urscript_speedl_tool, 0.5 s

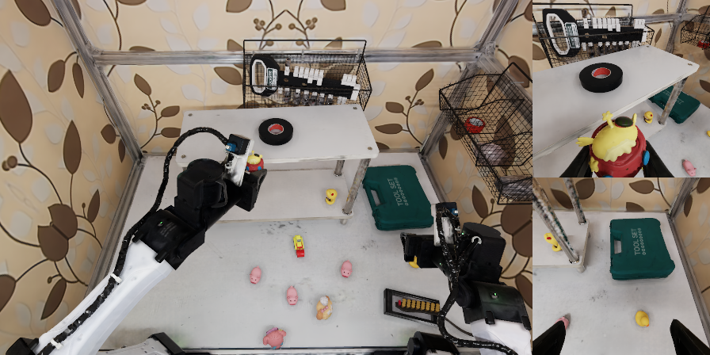R 371 661 361, 0 57 82, 100 0 0, 93. L -36 495 436, 50 27 82, 86 0 -52, 40. Camera 882, -1 77 64, 100 2 0

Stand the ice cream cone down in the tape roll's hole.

speedl(in_tool([0.000, 0.000, 0.000, 0.00, 0.00, 0.00]), a=5) # right
rq_move(0) # right
speedl(in_tool([0.159, -0.043, 0.101, 0.06, 0.06, -0.01]), a=5) # left
rq_move(158) # left
